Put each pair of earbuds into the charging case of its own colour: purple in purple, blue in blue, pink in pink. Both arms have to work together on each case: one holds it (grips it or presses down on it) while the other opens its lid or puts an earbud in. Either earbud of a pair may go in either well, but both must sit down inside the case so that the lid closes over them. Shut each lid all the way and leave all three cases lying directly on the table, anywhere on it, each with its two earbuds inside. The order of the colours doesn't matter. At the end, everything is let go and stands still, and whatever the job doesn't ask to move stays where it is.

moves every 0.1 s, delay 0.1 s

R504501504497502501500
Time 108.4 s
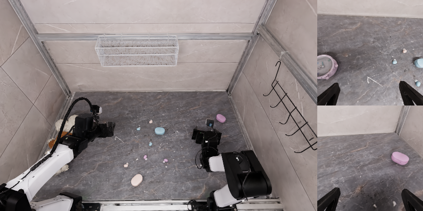C549 R566700380517535592598499482094 L433679372517562576598486489093

R507501507494504501500
R517501518487510504500
R526498529482517506500
R538500535476524510493
R542512531469527512493
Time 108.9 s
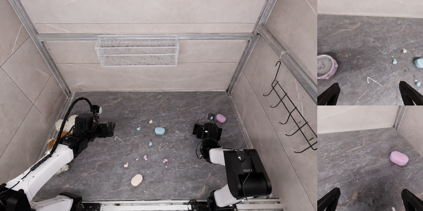C549 R571697390524547585596501473091 L433679372517562576598486489093

R545524524463528515492
R545528518461529517500
R543527514462529520495
R540524510463529522500
R532524503467525522500
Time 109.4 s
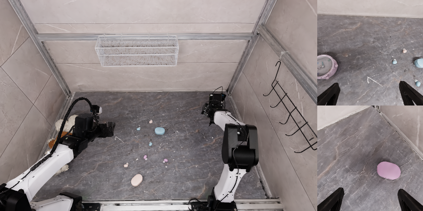C549 R589700410534579551581503442081 L433679372517562576598486489093

R523523496471521521500
R510522484477515516500
R502518480482510512500
R497512479487506507500
R497505486492503504500
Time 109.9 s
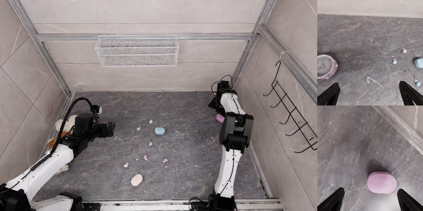C549 R595707413526593526569501428081 L433679372517562576598486489093

R499502490495503502500
R500500493497502502500
R501500495497502501500
R501499496498502501500
R502499497
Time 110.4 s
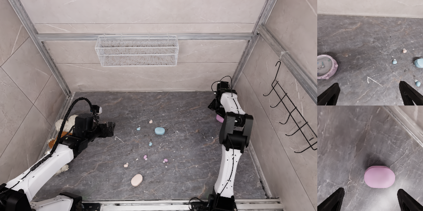C549 R595707411525594523568500427081 L433679372517562576598486489093

R502501497
R502502498
hold
hold
hold
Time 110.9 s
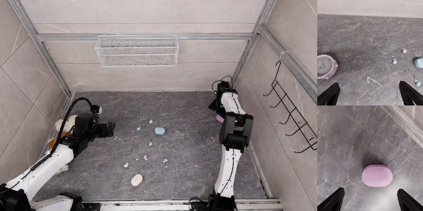C549 R595707410525594522567500426081 L433679372517562576598486489093

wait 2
R501500501
R503502501
R507507500500499500500
R510511500500498500500
R511516500500497500494
R510520499500497500494
R505522499499496500494
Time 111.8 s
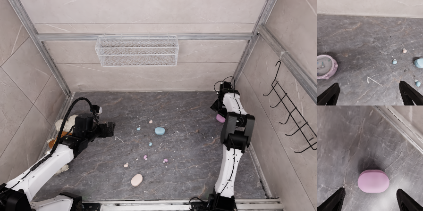C549 R599709410525594522566500425076 L433679372517562576598486489093

R501522499499497500500
R499518500499497500500
R498514499
R498510499
R498509498
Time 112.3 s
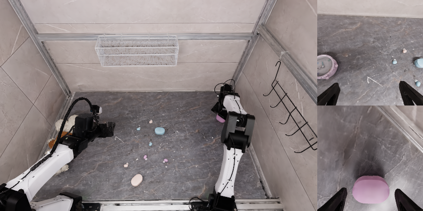C549 R600713410525594522567500426073 L433679372517562576598486489093

R498509497
R498509497
R498507497
R499503500
R499501500
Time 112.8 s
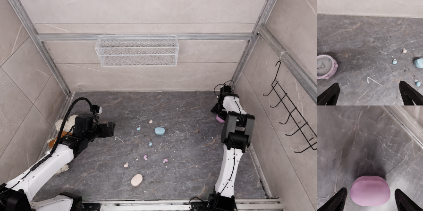C549 R600715410524595522568499427073 L433679372517562576598486489093

hold
hold
hold
R499500500500500500495
R499500500500500500495
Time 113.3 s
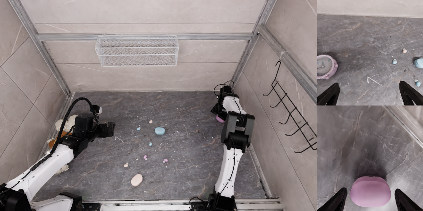C549 R600715410524594522569499427071 L433679372517562576598486489093

R499500500500500500494
R500500500500500500494
R500500500500500500494
R500500500500500500494
R500500500500500500494
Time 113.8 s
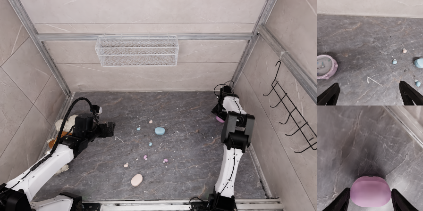C549 R600715410524594522569499427062 L433679372517562576598486489093

R500500500500500500494
R500500500500500500494
R500500500500500500495
R500500500500500500495
R500497500500500500507
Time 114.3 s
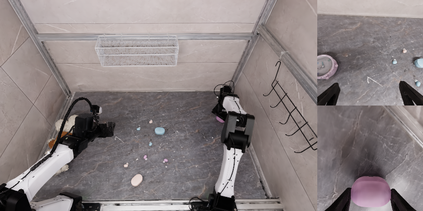C549 R600715410524594522569499427059 L433679372517562576598486489093

R500495500
R499488499
R498482499
R488475493498502503500
R478468487496504505500
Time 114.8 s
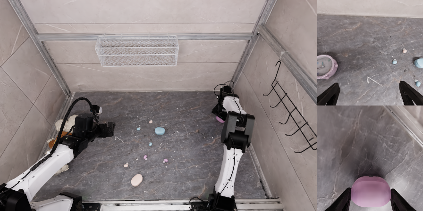C549 R599715409524595520569498427059 L433679372517562576598486489093

R460464479494507509500
R443462472492510512500
R431459464491512515500 L508501499501504500500
R428455460491514517500 L516502497502507501500
R430454458491516518500 L537505494505517501500
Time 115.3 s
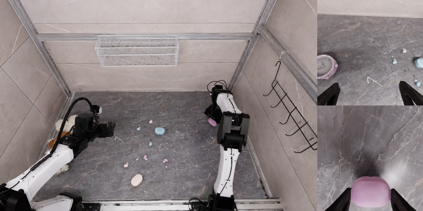C549 R580710399511599505563497422059 L434680372518563576598486488093

R431458455490517519500 L556507491509525501500
R429463452489517520500 L573509489512533500500
R427466449488517520500 L582507489515538499500
R426467448487516521500 L586504490517540497500
R427467450488516521500 L589499490519542495500
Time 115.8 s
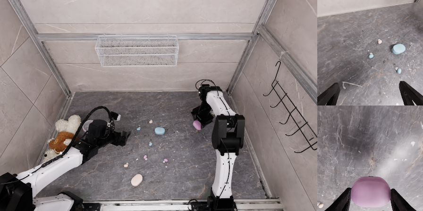C549 R553701385489599494550500413059 L460687366546558567586489450093

R427467451489517522500 L590496489520543492495
R428466452489517522500 L591494488520544490495
R431467456491516522500 L588489489519542488500
R434468461492515521500 L585481491519540485500
R449473471494513517500 L567475493517532485500
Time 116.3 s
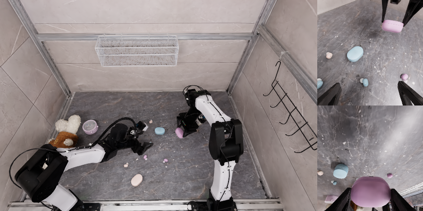C549 R529695370467593486538499407059 L490696361575550542553491416089

R462476480496511514500 L550476494515525487500
R479481489498508510500 L529478496511516491500
R489484492499506506500 L517481498509510493500
R494485495499504504500 L510484499507506495500
R496485494500502503500 L508488500505504496500
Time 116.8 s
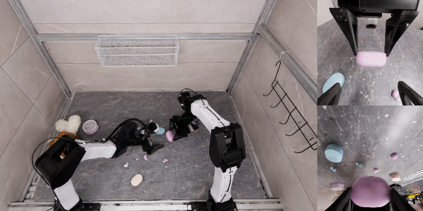C549 R518692364455588485529498404059 L503692360588539528532496405089

R497485494500501503500 L507489500505503496500
R497485493 L507490501504503497500
R498487494 L506491501504502497500
R498491495 L504494501502501498500
R499496496 L502498500
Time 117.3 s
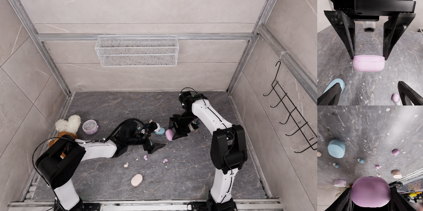C549 R517688364453587487527501404059 L505689360590535527529499404089

R499500497
hold
hold
hold
hold
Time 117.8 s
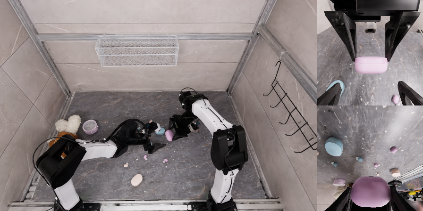C549 R517688363453587486528500404059 L506689360590534527529499404089

hold
L502500501500500499500
L506501501501500498500
L513502502502500496500
L518502503502500495500
L520501506502499495500
L519499508502498496500
L514497509501497497500
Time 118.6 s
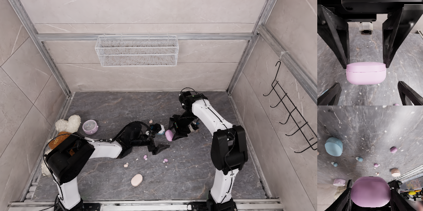C549 R517688363453587486528500404059 L512692360592531524526499403089

L509498508501497498500
L503499507500497499500
L500500505500497499500
L499500504500497500500
L499500504500497500500
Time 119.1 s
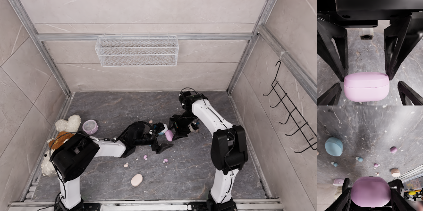C549 R517688363453587486528500404059 L515691361593528525526500403089

L499501504499497500500
L499501503
L499501503
L499501502
hold
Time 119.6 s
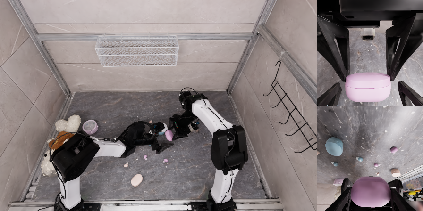C549 R517688363452587486528500404059 L515691362592528527528500404089

hold
hold
hold
L500501499500500500494
L500501500500500500494
L500501499500500500488
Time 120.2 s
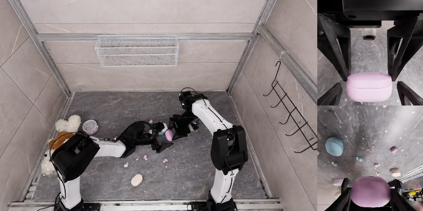C549 R517688363452587486528500404059 L515691362592528527528500404085

L499501499500500501488
L499501499500500501488
L499501499500500500488
L499500499500500500488
L499501499500500500488
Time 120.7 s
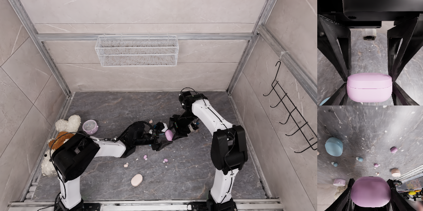C549 R517688363453587486528500404059 L515691362592528527528500404060

L499501499500500500488
L500501499500500500488
L500501499500500500494
L499500499500500500494
L499501499500501500494
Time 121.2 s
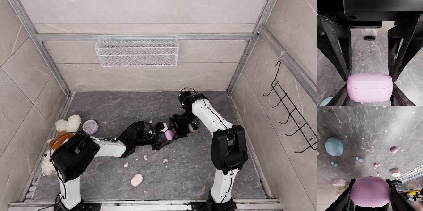C549 R517688363453587486528500404059 L515691362592528528529500404058

L500501499500501500504
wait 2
R502500500499500504500 L500501500500500499500
R502499501498500509500 L499501500500500498500
R503499500496500518500 L500501500501500495500
R503500500494500525500 L500502500501500493500
R504501499492500531500 L500503499502501492500
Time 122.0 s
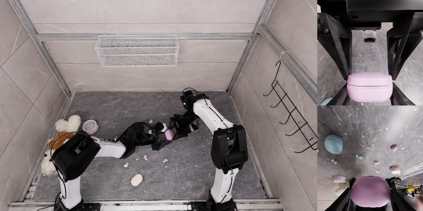C549 R517688363446583484528500404059 L515691363593525528529500404058

R504501498492500533500 L500503498501501491500
R504499498492500532500 L500501498501502491500
R503497499494501530500 L500499497502502491500
R502496499496501524500 L500497497501502493500
R501495498498502519500 L501495496501502494500
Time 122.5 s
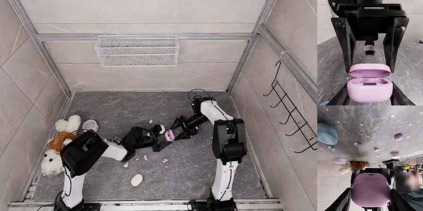C549 R519690364422558476529500404059 L515693363594516530530500405058

R500494498499502513500 L501494497501503496500
R500494499500502509500 L501495497500503497500
R500496499499501507526 L501497498499502498500
R499497499499501506526 L501498497499502498500
R500498499499502505515 L501498499
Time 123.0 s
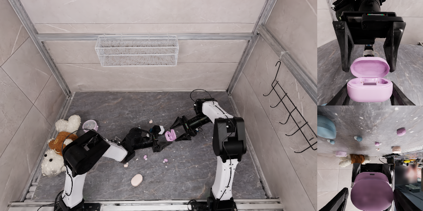C549 R519689364416549476529503404083 L515692362595512528528499404058

R500497498498502504500
R500498497498501502500
R500499497 L499499502
R501502497500500492500 L499500502
R502505497502500483500
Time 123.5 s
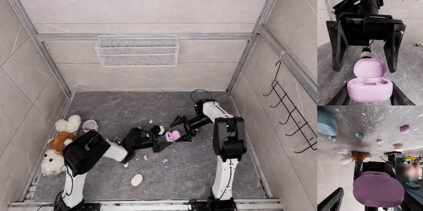C549 R519688364414546477528503404084 L516692361596512527527499404058

R504509498506500466500 L499500502
R507509500512500452500
R508508502513500452495
R512509506513502456495
R515509511509505468494
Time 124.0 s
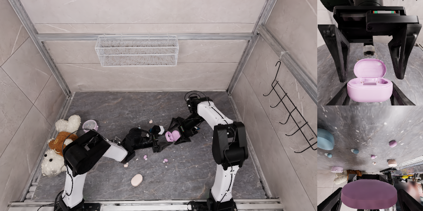C549 R518691361438575478532499405081 L516692361596511527527499404058

R515505513508505479500
R512498514508504487500
R508494513508503492500
R505492512508502494500
R504492512508502495500
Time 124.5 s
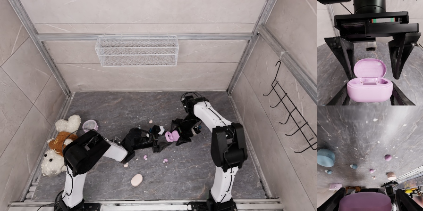C549 R522695361453586481528494404077 L515692361596512527527499404058

R502491510507501496500
R501492507505500498500
R500496504503500499500
R500500501
hold
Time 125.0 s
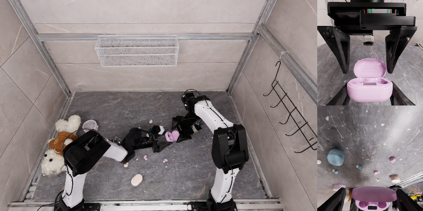C549 R522692364456589487527499404077 L515692361595512527528499404058

R499501498
R499501498
R499501498
R500501498
R500501498
R500501498
R500501498
R500501498
R500501498499500501495 L500499500500500500507
R500501499499500501495
R499500499500500501494
R499500500500500501494
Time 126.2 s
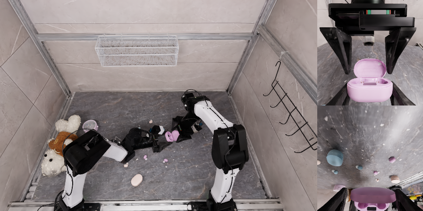C549 R522693364456589487527499404071 L515692361595512527528499404058

R500500500500500500494
R500500501500500500494
R500500501500500500494
R500500501500500500494
R500500501500500500494
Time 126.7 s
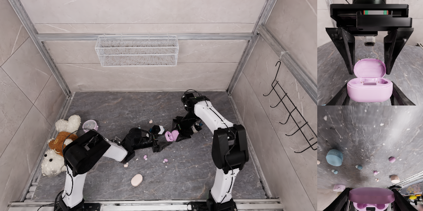C549 R522693364456589487527499404060 L515692362595512528529499404058

R500500501500500500494 L501499498
R500500501500500500495 L501499498
R500500501500500500495
R500500501500500500507
hold
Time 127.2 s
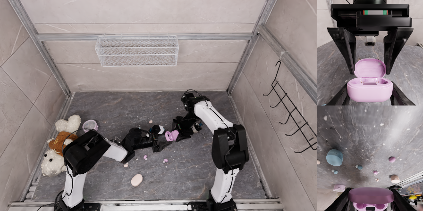C549 R522693364456589487527499404059 L515692362595512528529499404058

hold
hold
hold
L497498499500500500514
L493497498
L482493495500500500512
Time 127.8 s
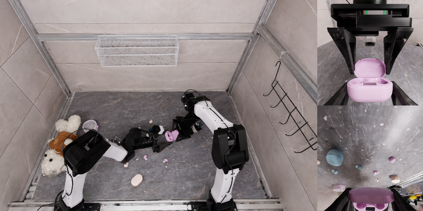C549 R522693364456589487527499404059 L515692362595512528529499404067

L473489492
R497502494501496497500 L460482490499497503500
R494506488502492493500 L454478488498494506500
R487514472506481484500 L445473484495487514500
R483521457510472476500 L439474484491481520500
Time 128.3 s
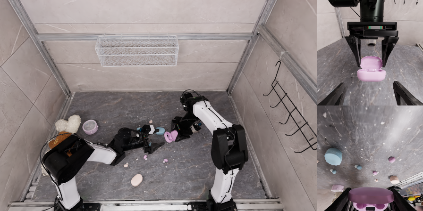C549 R519694362460591485534500406059 L500681357593514534534500406075

R481526444517464470500 L432480485485475526500
R482527443523460467500 L427493487479470530500
R485527450530460469500 L422508488472468534500
R486528459534462472500 L420509488468466535500
R493526475531471479500 L420509486467467532500
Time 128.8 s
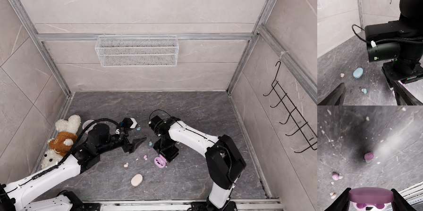C549 R507705333500600496579497439059 L476659351573537557561502421075

R495522489528479485500 L421510482467468530500
R501516505521491492500 L435517483470474524500
R504512512516497495500 L448520484475480519500
R505509513511501497500 L466522488481486514500
R506507511508502497500 L479520492487491510500
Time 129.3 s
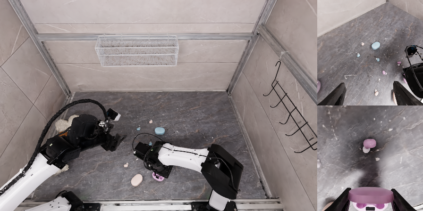C549 R504711327509598515590498456059 L458655346547564561579500439075

R508507508506502497500 L488515497491494506500
R510507506505502496500 L493510499494496504500
R510507504505501496500 L495507501496496503500
R510506504504501496500 L496506503497496502500
R510505504504502496500 L497504503498497502500
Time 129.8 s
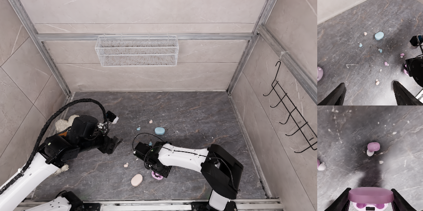C549 R503712328508598517590500456059 L454659344540571558582500442075

R510505505504502496500 L498501502
R508504503504501496500
R505502503503501498500
R502501502
hold
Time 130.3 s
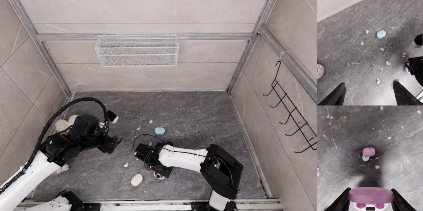C549 R506713329511597521589499455059 L453659345538572558583501444075

hold
hold
hold
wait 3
R500498499499500500515
R500497500499500500515
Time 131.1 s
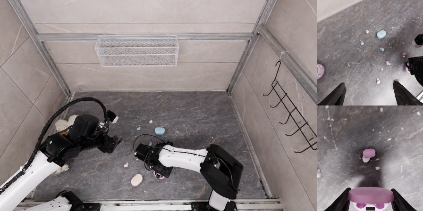C549 R506713330511597521589500454064 L453659345538572558583501444075

R501488501499499500512
R501479503498499501500
R503477514490497505494
R505477526483495511494
R508493533474492515494
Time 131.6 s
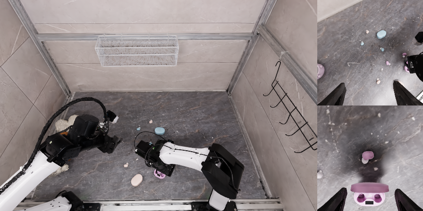C549 R508709334510598516588499453070 L453659345538572558583501444075

R507509531468488517494
R500517517471486514495
R494516505477486512494
R490504495486488510494
R488496494492491508494
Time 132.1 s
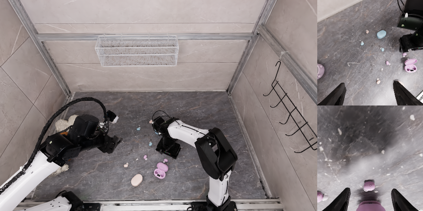C549 R513714345499599488591496459060 L453659345538572558583501444075

R490495496495494506494
R492496496496496505494
R493496497497498504494
R493497498497498504494
R494497499498499503494
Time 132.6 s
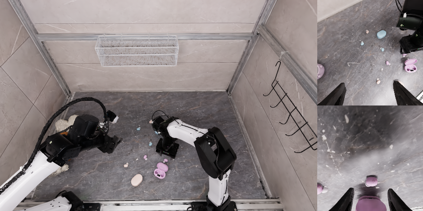C549 R511713344495599485593499463050 L453659345538572558583501444075

R496499499
hold
hold
hold
hold
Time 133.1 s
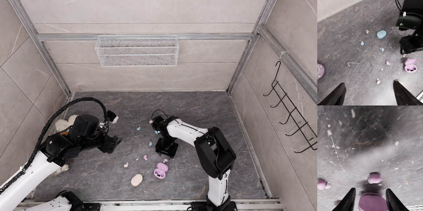C549 R510713344493598484593500464046 L453659345538572558583501444075

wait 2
R502503500500499499500
R502505500
R504511499500497499500
R505517498500496500500
R506520498500496500500
R506521498500496499500
R504516501501498500495
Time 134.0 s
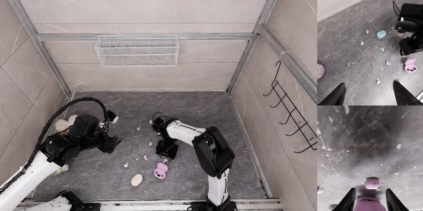C549 R511717342495598482595499467046 L453659345538572558583501444075

R502512502502499500495
R502508502502500500494
R503506502501500500494
R503505501501500499494
R504505500
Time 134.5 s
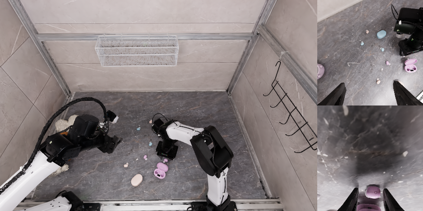C549 R510719343494598483595500468036 L453659345538572558583501444075

R504505500
R504505500
R504504500
R503502501
R502501501
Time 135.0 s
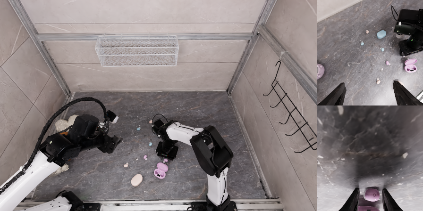C549 R511720343495598483595500468035 L453659345538572558583501444075

hold
hold
hold
R500500500500500500495
R500500500500500500495
